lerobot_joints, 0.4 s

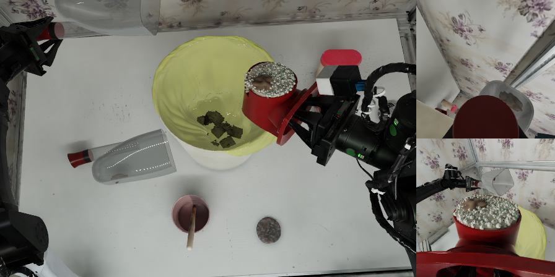R joints 11 85 101 -39 -45 -1, 352 -109 448, 51 82 -26, 79 -57 -25, 19. L joints 17 122 117 -25 44 -90, 583 353 305, 80 -50 -34, 46 14 87, 39. Camera 152 -1 1013, 26 3 -97, 0 -100 -3
{"right_j1.pos": 10.9, "right_j2.pos": 84.7, "right_j3.pos": 101.1, "right_j4.pos": -39.4, "right_j5.pos": -44.7, "right_j6.pos": -0.9, "right_grip.pos": 20, "left_j1.pos": 16.6, "left_j2.pos": 121.6, "left_j3.pos": 117.4, "left_j4.pos": -24.9, "left_j5.pos": 44.2, "left_j6.pos": -90.3, "left_grip.pos": 40}

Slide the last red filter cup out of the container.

{"right_j1.pos": 13.4, "right_j2.pos": 86.3, "right_j3.pos": 105.3, "right_j4.pos": -44.9, "right_j5.pos": -37.7, "right_j6.pos": -12.9, "right_grip.pos": 0, "left_j1.pos": 18.0, "left_j2.pos": 128.5, "left_j3.pos": 122.4, "left_j4.pos": -38.4, "left_j5.pos": 41.7, "left_j6.pos": -75.2, "left_grip.pos": 0}
